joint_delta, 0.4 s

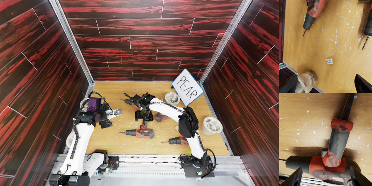R joints 51 123 108 -71 -6 50, 254 43 97, -5 12 -99, 3 -99 -12, 79. L joints -3 56 59 -60 11 75, 242 262 209, 51 -20 -83, -86 -21 -47, 92. Camera -134 62 897, 63 0 -78, 0 -100 -1

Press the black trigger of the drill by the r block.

R511546549437525554499 L513513538470516508501
